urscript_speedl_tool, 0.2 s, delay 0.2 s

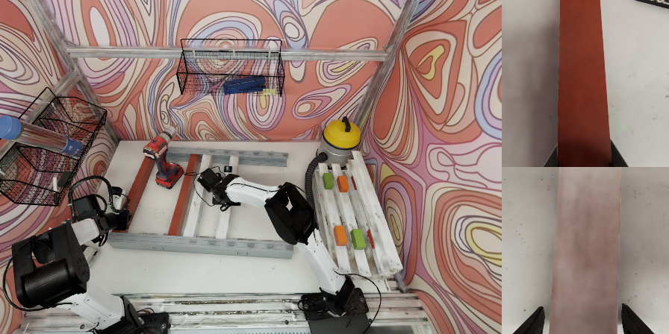R -78 842 531, 3 87 49, 100 0 -5, 62. L -462 837 444, 4 77 64, 100 0 -6, 30. Camera 872, 1 77 63, 100 -1 0

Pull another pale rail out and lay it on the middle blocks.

speedl(in_tool([0.021, -0.006, -0.007, 0.03, 0.00, 0.05]), a=5) # right
rq_move(86) # right
speedl(in_tool([-0.027, 0.005, 0.002, -0.02, -0.11, 0.02]), a=5) # left
rq_move(255) # left
